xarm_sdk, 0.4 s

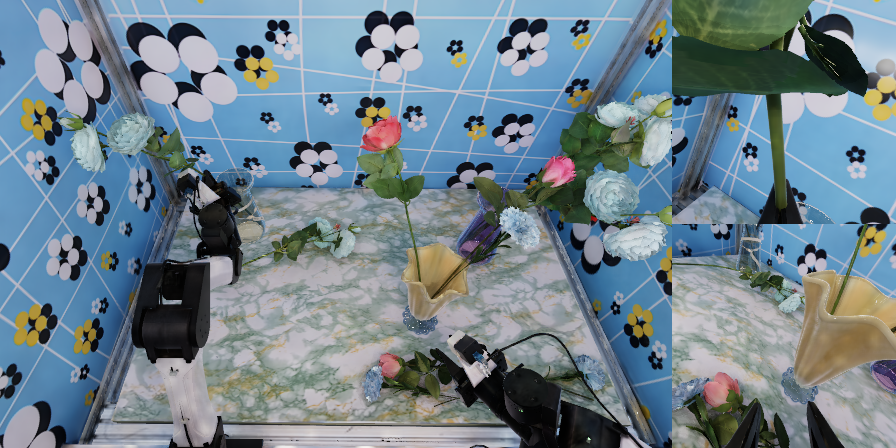R 177 -147 181, 80 50 -33, 59 -76 27, 33. L 556 373 265, 90 37 24, 26 -88 41, 1. Camera -114 67 888, 64 0 -77, 1 -100 0
right.set_servo_cartesian([176.8, -146.7, 180.9, 140.7, -65.0, 74.3])
right.set_gripper_position(307)
left.set_servo_cartesian([556.3, 372.9, 265.2, 59.9, -62.0, 139.7])
left.set_gripper_position(7)

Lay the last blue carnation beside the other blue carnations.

right.set_servo_cartesian([208.1, -177.4, 238.2, 269.9, -88.3, -71.9])
right.set_gripper_position(314)
left.set_servo_cartesian([540.3, 380.7, 314.2, 61.8, -62.9, 136.8])
left.set_gripper_position(0)
